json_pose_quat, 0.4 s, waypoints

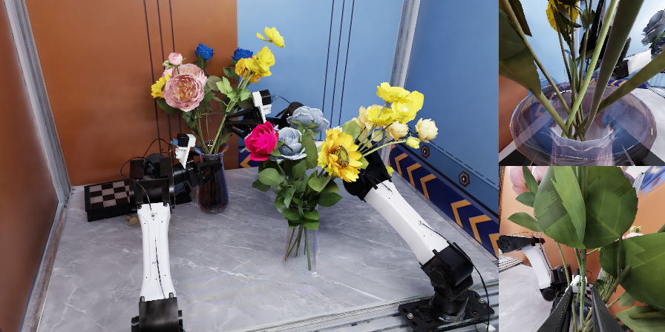R 522 72 290, -5 97 24, 96 -2 29, 27. L 547 120 161, 23 -96 14, -97 -23 1, 69. Camera -512 271 721, 85 -21 -48, -24 -97 0
{"right": {"position": [0.522, 0.072, 0.290], "rotation": [0.483, -0.351, -0.505, -0.623], "gripper": 0.027}, "left": {"position": [0.547, 0.120, 0.161], "rotation": [0.473, 0.516, -0.403, 0.589], "gripper": 0.069}}

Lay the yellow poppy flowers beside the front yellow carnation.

{"right": {"position": [0.527, 0.088, 0.281], "rotation": [0.485, -0.360, -0.496, -0.624], "gripper": 0.026}, "left": {"position": [0.546, 0.119, 0.154], "rotation": [0.468, 0.524, -0.407, 0.583], "gripper": 0.055}}
